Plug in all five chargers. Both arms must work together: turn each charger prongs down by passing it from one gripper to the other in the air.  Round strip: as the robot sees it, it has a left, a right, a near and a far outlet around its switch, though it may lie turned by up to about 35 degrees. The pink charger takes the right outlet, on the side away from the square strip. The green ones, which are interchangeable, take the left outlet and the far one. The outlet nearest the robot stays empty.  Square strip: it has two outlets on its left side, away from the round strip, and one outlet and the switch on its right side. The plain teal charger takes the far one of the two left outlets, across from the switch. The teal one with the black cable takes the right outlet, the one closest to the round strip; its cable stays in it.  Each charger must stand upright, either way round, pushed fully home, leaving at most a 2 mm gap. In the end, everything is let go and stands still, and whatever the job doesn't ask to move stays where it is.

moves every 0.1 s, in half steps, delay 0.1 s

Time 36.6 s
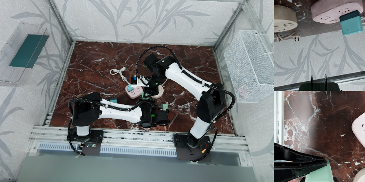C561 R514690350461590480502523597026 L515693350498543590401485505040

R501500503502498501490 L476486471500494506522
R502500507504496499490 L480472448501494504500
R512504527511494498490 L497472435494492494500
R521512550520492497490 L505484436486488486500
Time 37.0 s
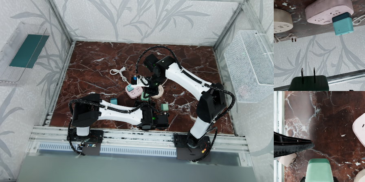C561 R514690349461590480502523597026 L513691345496543590401484504062

R542522587529488491490 L516512461472474471513
R558532618536488487490 L527532478462466457513
R572542640536488481490 L536544489452452443507
R575548649536488477490 L540550495446444436500
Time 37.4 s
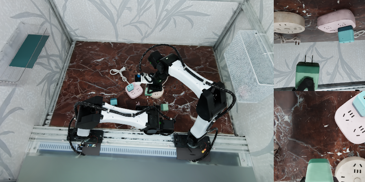C561 R521692360465593489500511599026 L517691338496555584400501495075

R560544629530490481490 L547548500443438433500
R549540608523492483490 L552548497442436431500
R529534574516494491490 L557548495440434430500
R516532552510496495490 L561546494440434430500
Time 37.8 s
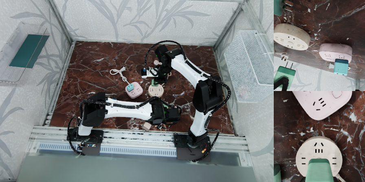C561 R531698377473596501499499600026 L523697340495576565411527462075

R512532532503498497490 L565544495439432432500
R512534519 L570540495439432432500
R514536507494498494490 L573538496437430433500
R515534501492498493490 L575534497437430433500
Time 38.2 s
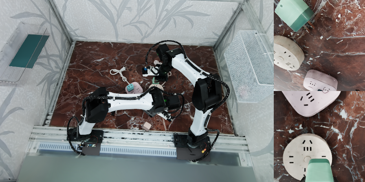C561 R532700381473596504499496600026 L528703342501591541440534427075

R512528502494500494490 L579530498436432435500
R510524501494500494490 L580528501436434435500
R509524503496500494490 L570530501439440445500
R509524503496500494490 L559536502443446452500
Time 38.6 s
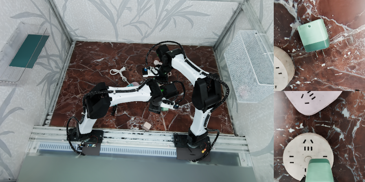C561 R533701381473596503498497600026 L535707344518597518480522405075

R509524505496500494490 L544532501455460465500
R509522505496500494490 L532528499464472475500
R509518505495500496490 L520520498479486486500
R507512505 L511516498487494493500
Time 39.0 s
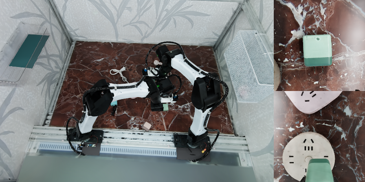C561 R533704381475597501499499600026 L537712346529596504504503400075

R503502503 L510512497492498497500
R499496502 L510512497495500496500
R497496501 L509510499495500496500
R497496501 L509510499495500496500
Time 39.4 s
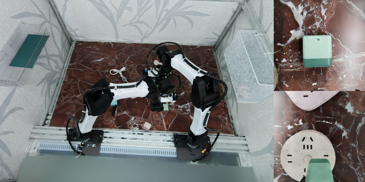C561 R534705381475597500499499600026 L537713345529596503505502400075

R497496501 L513508500495500496500
R497496501 L513506500495500496500
R497496501 L513506500
R497496501 L512500502
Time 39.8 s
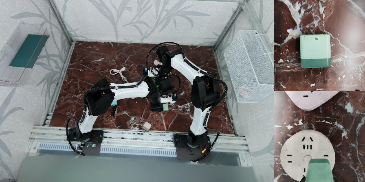C561 R534704381475597500499499600026 L537715345528596501505500400075

L511494504
L509492503
L508494503
L506494502
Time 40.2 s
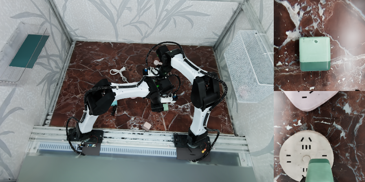C561 R534704381475597501499499600026 L538715345529596501505499400075

L504494501
L504496501
hold
hold
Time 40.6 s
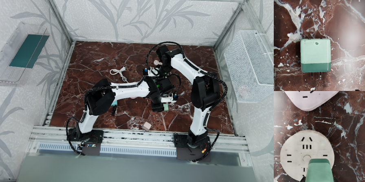C561 R534704381475597501499499600026 L538714345530595501505499400075

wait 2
R501504503 L513506505501500496500
R501510504 L526510509504498495500
R500520511501500498490 L547526512505496493500
R500528517 L559540512505496493500
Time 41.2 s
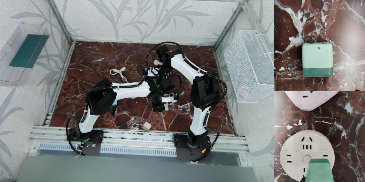C561 R534705381475597500499500600026 L540715346531595501506500400075

R499526521503502499490 L547550510503498497500
R499520521 L534552501
R500510517506502500490 L513536494501502503500
R501502515506502500490 L501520490501502504500
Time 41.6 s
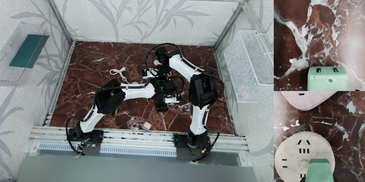C561 R533709382476597498498501600026 L546725348531595501507499400075

R504502514506502500490 L499506491
R505502510 L498500493
R505502510 L498500493
R506502508 L498500493
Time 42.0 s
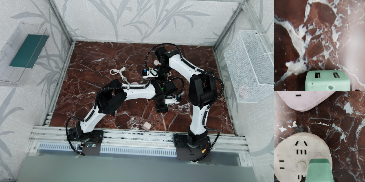C561 R533709383476597500498500600026 L546726348531595501507499400075

R504502506 L498500493
R504502501 L498500493
L498500493
R501502496 L499500497
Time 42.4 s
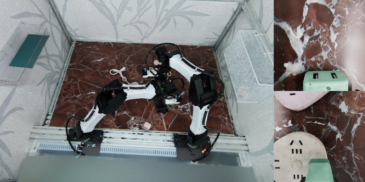C561 R534709385476597502499498600026 L547726347531595501507499400075

R501500496
L497500503
hold
hold
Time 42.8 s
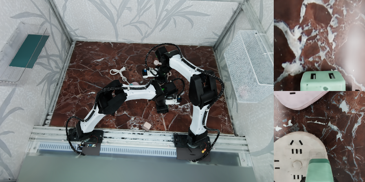C561 R534709384476597501499498600026 L546726347530595501506499400075

hold
hold
hold
R501502498 L500500500500500500460
R503504497498500499490 L500502500500500500460
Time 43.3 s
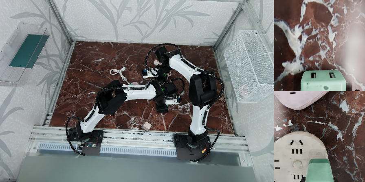C561 R534709384476597501499499600026 L546726347530595502507500400056

R503506499 L500500500500500500460
R500506500498500499490 L500500500500500500460
R500510500 L500500500500500500461
R501512498496500499490 L500500500500500500461
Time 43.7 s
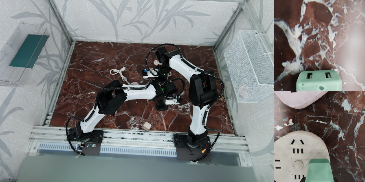C561 R534710384476597501499499600026 L546726347530595502507500400040

R501516498
R501520498495500496490
R501526498493500495490
R501530498491500495490
R501526498492500497490
R499526496492500497490
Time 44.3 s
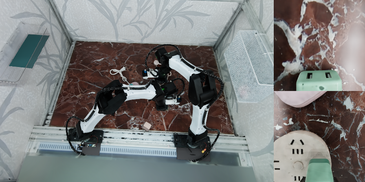C561 R534712384477597499499500600026 L546726347530595502507500400040

R503526492492500497490
R503528491492500497490
R504534489492500497490
R504534489492500497490
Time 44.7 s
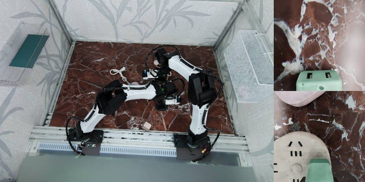C561 R535713383478597499499501600026 L546726347530595502507500400040

R505534487491500497490
R506540483489500496490
R507544479489500496490
R508548477487500493490
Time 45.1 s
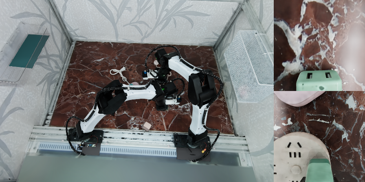C561 R534714384477597499499501600026 L546726347530595502507500400040

R509550475487500493490
R509546475487500493490
R509552474486500493490
R513556470484500492490
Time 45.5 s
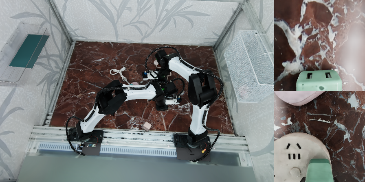C561 R535715383477597500499500600026 L546726347530595502507500400040

R513560469482500491490
R514564467480500491490
R515568463479500488490
R516574459477500488490
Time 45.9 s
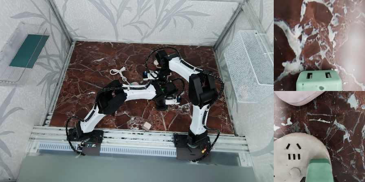C561 R535715383476597500499500600026 L546726347530595502507500400039

R500500500500500500490
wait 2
R501504498
R502502494496500499514 L493490495
R503500492496500499510 L488482492
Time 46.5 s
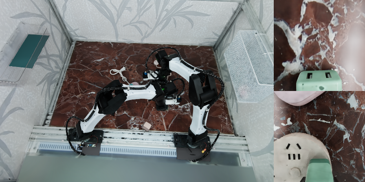C561 R535715383476597501499499600026 L546726347530595502507500400039

R505498485492500497509 L486446493498496487490
R507494481491500497500 L483412494499490474490
R509478480489500494500 L483374505496482450490
R507460479491500495500 L500344519496476427490
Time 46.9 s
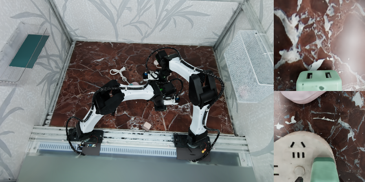C561 R536715381478597498499502600036 L542720345534594502509498400039

R505434480489506500500 L496328541497472406490
R503414480488514504500 L492322554497470395490
R512406472483530513525 L482330551499474396490
R521408463480546521525 L481328548502480397490
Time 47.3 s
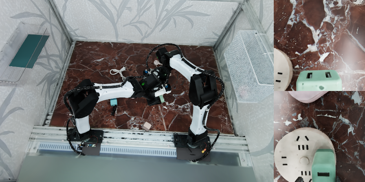C561 R536708381478598495503506600042 L536703351562578509524491403040

R534412446469566527513 L486354535507488413490
R538418435460580530500 L486378527510494429490
R529426423448588533500 L493420514507498456490
R517428421444590533500 L492454504507500475490
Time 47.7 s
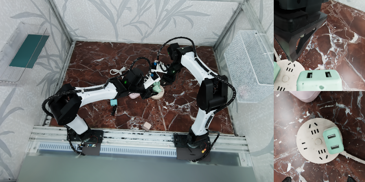C561 R544696376467594494534518592060 L530688358583553518532482407040

R499426425441590534500 L496466499506504483490
R485424427439590534500 L498468495507504486490
R467424437439588536500 L499464496507504486490
R455424446438586538500 L499464496507504486490
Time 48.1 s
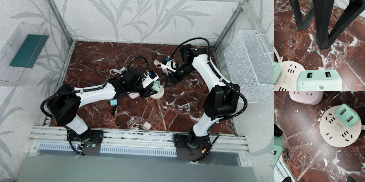C561 R547686366451587491566543562060 L530688358584552518532480407040

R442428454443576535500 L499464496507504486490
R438432459446568534500 L499464496507504486490
R443446463458550528500 L501466498507504486490
R449458469469534523500 L504474501506502489490
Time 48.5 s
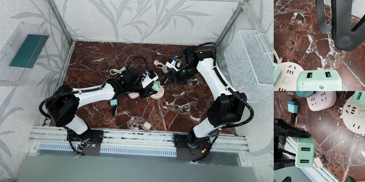C561 R541677358436577492575564516060 L529685358586548518530481407040

R465472479482518515500 L504486501505502493490
R479482488492506510500
R485486495499500508500
R487488495501498509500
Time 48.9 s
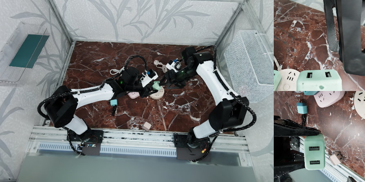C561 R539675356434575492574567506061 L530683358588545518529481406040

R487488495501498509500
R487488495501498509500
R487488495501498509500
R487486495501498509500
R487488495502498507500
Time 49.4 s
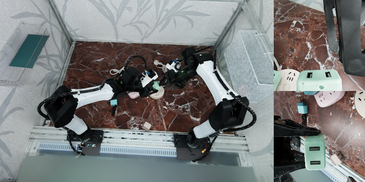C561 R539675356433574491574567505061 L530683358588545518529481406040

R490490499502498507500
R494494500
hold
hold
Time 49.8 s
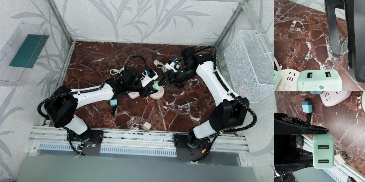C561 R537673355431572491572569506061 L530683358588545518529481406040

hold
hold
R496508518506500500500
R489514537511502500500
R476532545511502500500
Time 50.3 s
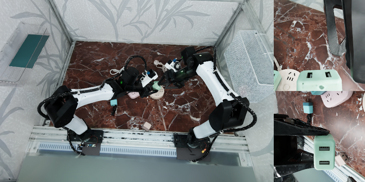C561 R537673356431572492571570507061 L530683358588545518529481406040

R463550546
R462558531499500497500
R466554518495500496500
R482536504494500494483
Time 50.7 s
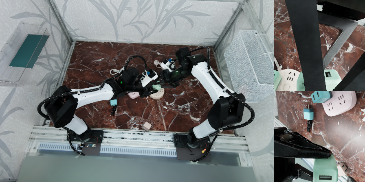C561 R531680360430571493570571510061 L530683358588545518529481406040

R493524495494500494483
R500518500494500494490
R504518501496502494500
R503516503496502494500
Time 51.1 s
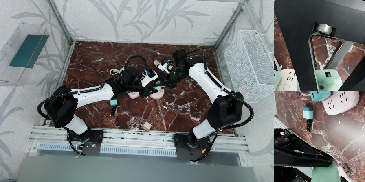C561 R529681359430571491570571509044 L530683358588545518529481406040

R503516503496502494500
R502514505498500495500
R502514505498500495500
R502512505498500495500
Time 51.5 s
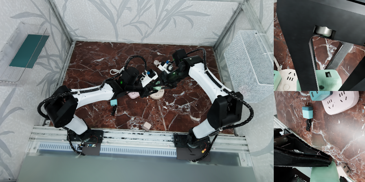C561 R529681359430571491570571509044 L530683358588545518529481406040

R503510503
R503506503
hold
hold
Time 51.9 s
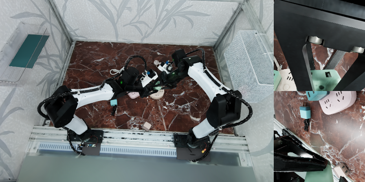C561 R530683359431572490571570508044 L530683358588545518529481406040

hold
hold
hold
hold
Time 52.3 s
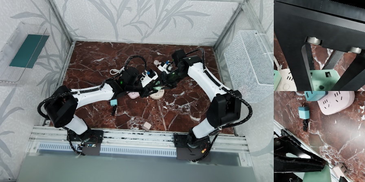C561 R530683359432572490572569508044 L530683358588545518529481406040

R500496500500500500460
R500496500500500500460
R500496500500500500474
R501498503501500498474
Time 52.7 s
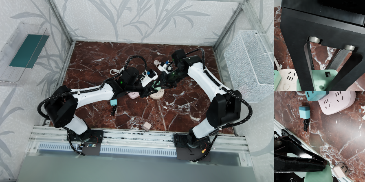C561 R530683359431572490572569508026 L530683358587545518529481406040

R501498503503500499474
L494508494497502503524
L488516487493504508524
R506504500499502496490 L465506479493504508522
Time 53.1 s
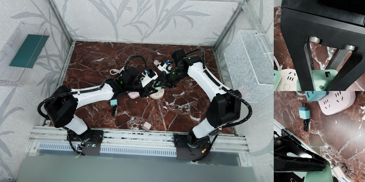C561 R530683359432573490572569508026 L530683358587545518529481406051

R508506501498504493490 L444492474494506506500
R514516509501508479490 L433474485497502501500
R519524517501512466490 L434466496499500497500
R525536536508518446490 L448478520501494498500
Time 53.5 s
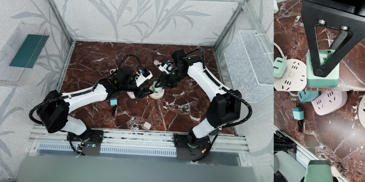C561 R531684360437577492577564507026 L521680358586547520532481407062

R532548554516522431490 L458492536501490498500
R530554576530530421490 L472504531498492499500
R527554592544534418490 L483508519498496499500
R520548588548532430490 L495508502
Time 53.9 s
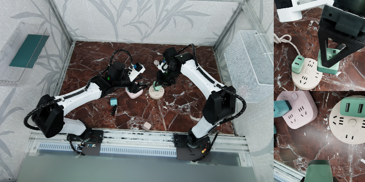C561 R533692367470595504595530506026 L513677365585545529540482410062

R513542583550530441490 L500506494
R507538564541524461490 L503504492
R500542547532518475490 L505504493
R496552524519512490490 L505502493
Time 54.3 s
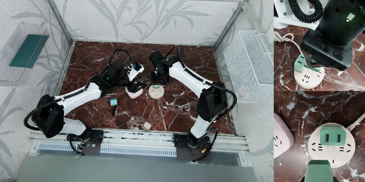C561 R533697374493597522600507504026 L513678365584545529540482410062

R495560509508508496490 L505502493
R499554496501506496490 L505502493
R506546489498504495490 L504502495
R506530494499504496490 L503502497
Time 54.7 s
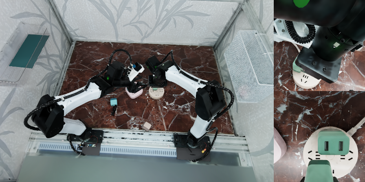C561 R532704374497597524600502502026 L513678365585545527539481410062

R507520498
R504514501
R504514501
R504514501
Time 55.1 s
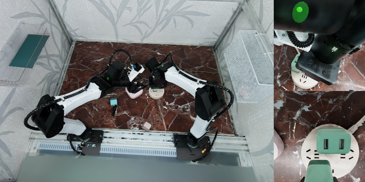C561 R533706373498597523600501503026 L513678364585545527538481410062

R504514501
R504512501
R501506503
R501502504
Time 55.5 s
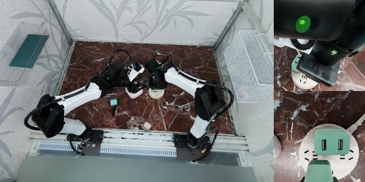C561 R533707373499597523600501501026 L513678364585545527538481410062

R499502502
hold
hold
hold
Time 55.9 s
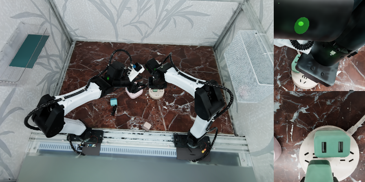C561 R533708373499597524600501500026 L513678364585545527538481410062

hold
R503502497
R505502498498498499490
R508504496500496500490
R510504497500492500490
R507504498502492501490
R499496504503494503490
